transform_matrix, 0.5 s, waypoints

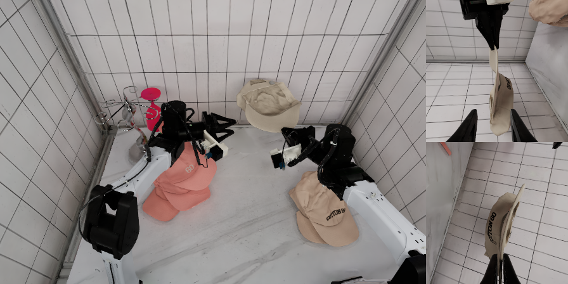R 431 -171 316, 84 48 -24, 12 27 96, 6. L 442 3 327, 24 -96 -11, -8 9 -99, 35. Camera -96 61 903, 64 0 -77, -1 -100 0
right matrix: -0.526 0.122 0.841 0.431 0.834 0.266 0.483 -0.171 -0.165 0.956 -0.242 0.316; gripper: 0.006
left matrix: -0.967 -0.082 0.241 0.442 -0.248 0.088 -0.965 0.003 0.057 -0.993 -0.105 0.327; gripper: 0.035

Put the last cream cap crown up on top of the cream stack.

right matrix: -0.524 0.123 0.843 0.431 0.836 0.266 0.481 -0.171 -0.165 0.956 -0.242 0.316; gripper: 0.000
left matrix: -0.965 -0.057 0.257 0.452 -0.263 0.138 -0.955 -0.020 0.019 -0.989 -0.148 0.325; gripper: 0.036
